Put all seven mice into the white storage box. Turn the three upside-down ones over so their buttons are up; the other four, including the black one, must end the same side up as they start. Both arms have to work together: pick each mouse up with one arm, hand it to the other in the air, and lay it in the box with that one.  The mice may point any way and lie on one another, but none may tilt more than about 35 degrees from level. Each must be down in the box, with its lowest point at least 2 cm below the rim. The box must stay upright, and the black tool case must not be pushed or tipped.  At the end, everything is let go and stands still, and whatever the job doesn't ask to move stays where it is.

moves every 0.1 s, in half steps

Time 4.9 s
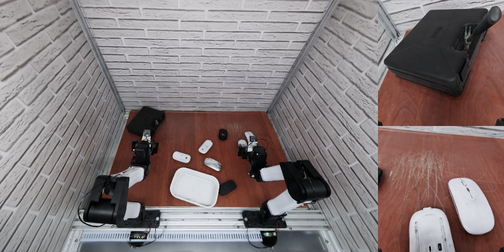C551 R595700380512539591599486493092 L437688377478535591596525514093

R482498496500500500488
R463494492500500500487
R443492487498498500493
R435488486496498500500
R439484487492494497500
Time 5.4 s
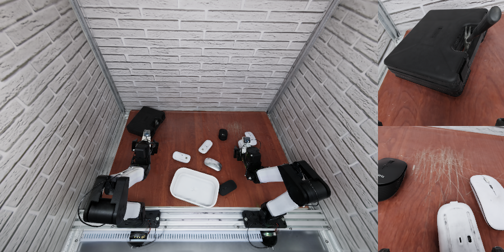C551 R584701378507542590599484500080 L437688377478535591596525514093

R441484491489490493500
R438482495483486490500
R434486494479480488500
R433492490476476485500
R433496486474474485500
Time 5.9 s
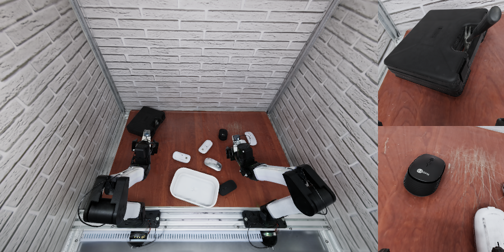C551 R570698377498551586597479514080 L437688377478535591596525514093

R430500482472472483500
R426498481472470485500
R424498481472468485500
R426500481472468485500
R426506479470468482500
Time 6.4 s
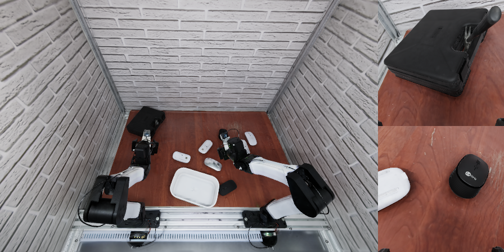C551 R555696375487564576590476536080 L437688377478535591596525514093

R426514477468466482500
R426516475468466482500
R426514475468466482500
R427512473468466482500
R427510473468466482500
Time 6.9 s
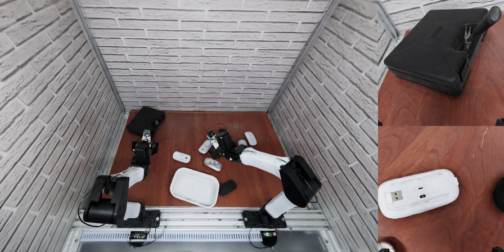C551 R540697374480577561578475557080 L437688377478535591596525514093

R429510472468466482500
R429512470468466482500
R429512470468466482500
R431512468468464480500
R431512466468464480500
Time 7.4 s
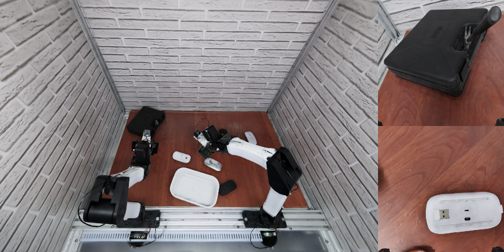C551 R524696372477587543563480575080 L437688377478535591596525514093

R434512464466464480500
R436514462466464480500
R438516461464464480500
R440518459464466480500
R445518457466466480500
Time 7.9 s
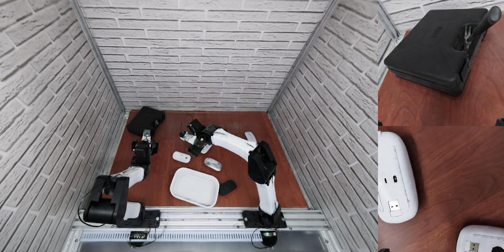C551 R508697371477594525545487589080 L437688377478535591596525514093

R467518458472474483500
R477518457476480485500
R484516460477484487500
R477514469481486490500
R479514471483488490500
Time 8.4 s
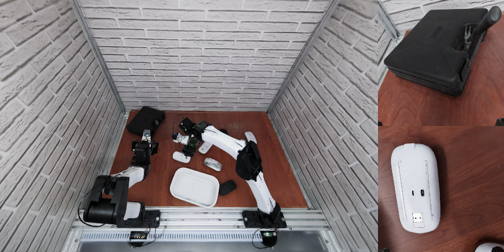C551 R500698369480597514535494594080 L437688377478535591596525514093

R485514472485490490500
R489516473487492492500
R491516473489494493500
R489518477491494495500
R484518478491494495500
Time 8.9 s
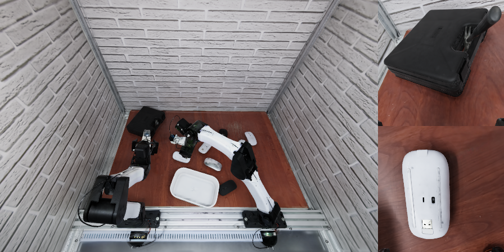C551 R498699367482598511532496595080 L437688377478535591596525514093

R486516480493496495500
R492514483493496495500
R498512484493498495500
R500510486492498497500
R502510486492498497500
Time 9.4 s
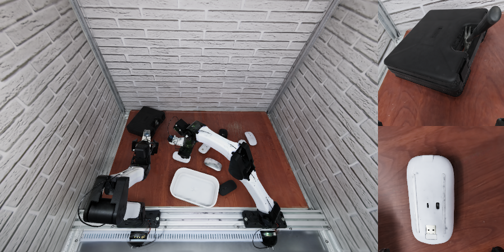C551 R496700367482598510531496595080 L437688377478535591596525514093

R502510486492498497500
R499510488494498497500
R499506490
R499502494
hold
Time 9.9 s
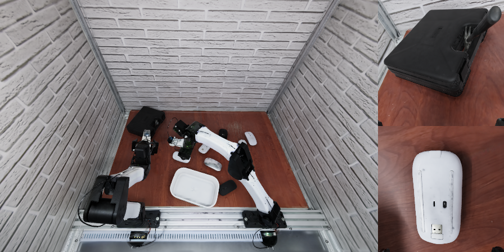C551 R496701365484598507530499595080 L437688377478535591596525514093

hold
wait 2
R498520500
R494540497
R492558497500498500500
R493562495
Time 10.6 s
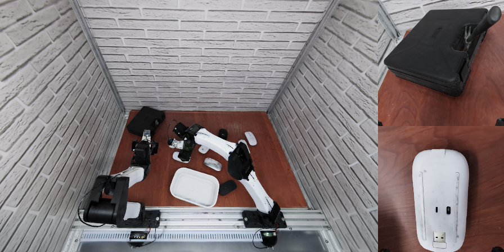C551 R496706364484599506530499595080 L437688377478535591596525514093

R490546501
R492542503
R494540503
R498540502
R500538500
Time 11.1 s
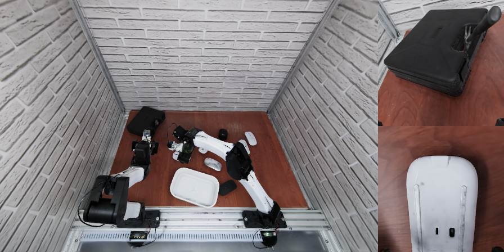C551 R495712364483598507529499596080 L437688377478535591596525514093

R500534500
R500532498
R500530498
R502530498
R502532498
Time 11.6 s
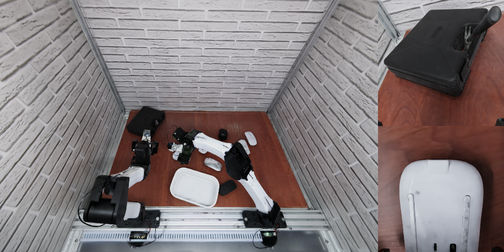C551 R495716365483598507529498596080 L437688377478535591596525514093

R502528496
R504522496
R504518496
R504514496
R504514496
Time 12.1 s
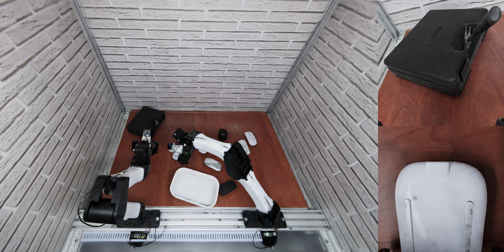C551 R494717365483598507529498596080 L437688377478535591596525514093

R504514496
R504512496
R502506498
hold
hold
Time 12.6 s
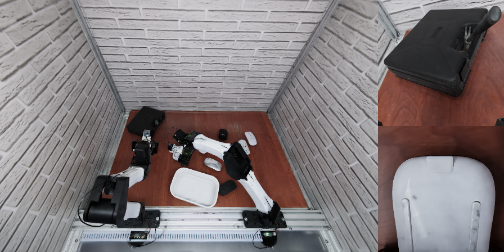C551 R495719364483598507529499596080 L437688377478535591596525514093

hold
R500502500500498500461 L513490491499504494487
R500500500500498500461 L526480483497506488487
R502482500500500502479 L533470476497512473493
R504462500498500504486 L539466474496518461500
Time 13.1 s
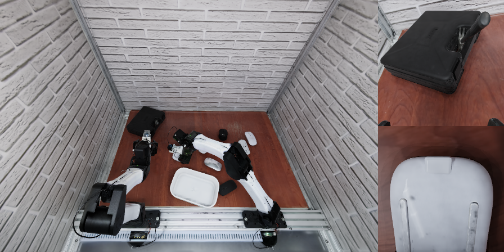C551 R495719364483598506529499596056 L440685375483537591597520510080

R506444497488504515486 L539472474493522453500
R509426493479508528486 L541476477490526450500
R505410489473512539490 L541476477488526448500
R505398491470516547490 L545476475488528446500
R497390494472518551490 L547474475490528447500
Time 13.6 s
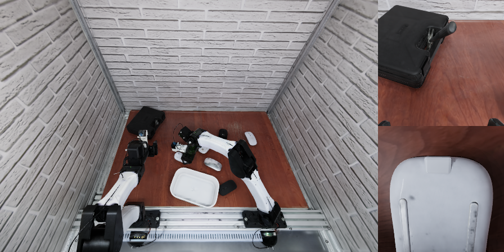C551 R498715361471595492532518593056 L446681370506543590600492497080

R485388494473518555490 L547472473490530447500
R481392492473516557490 L549466473492530447500
R479392490471516557490 L549462473492530445500
R479392492471516557490 L551458474494530445500
R479388494471518557490 L551458474494530445500
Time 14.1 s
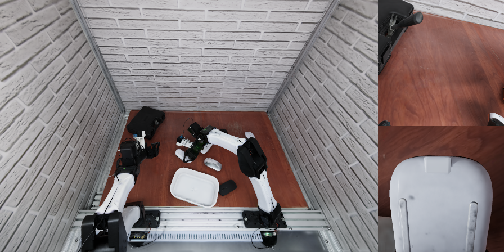C551 R497706357446581478534545583056 L452678365533542585591461484080

R479386494473518557490 L551454474494530447500
R479382494473516559490 L552452472496530447500
R476380495475516560490 L550450471496530447500
R476378495475516560490 L550450471498530447500
R476378497475516560490 L547450473498530447500
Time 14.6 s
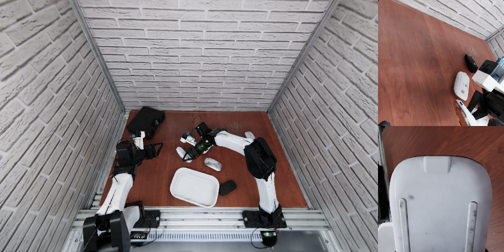C551 R496697353425559472529569566056 L460673360557532576571434475080

R478376497475516562490 L547454473498530447500
R478374501477516562490 L548464471496530447500
R477372503479514562490 L548468471496528447500
R475366505481514562490 L547464473498528447500
R475362505483514564490 L547458475500528448500
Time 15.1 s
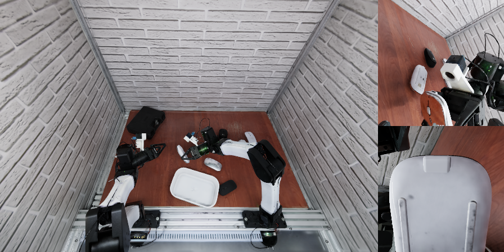C551 R493689350409531473517588545056 L468670356574515566542413473080

R475362503485512561490 L547454479503528454500
R477364503492510555490 L544454481507524460500
R480370502498508550490 L538452484510520469500
R484390496501504540490 L530454485511516475500
R489416495503504530490 L523460489512512483500
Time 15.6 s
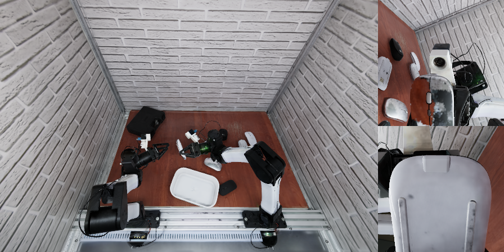C551 R489676350403506478498594535056 L475667355583499556518406472080

R490436497503504523490 L521468490509508489500
R490448499502504516490 L521476492507506493500
R490452499502506514490 L521482494505504493500
R490458501503506512490 L516488500503502494500
R493462505505506511490 L508492503
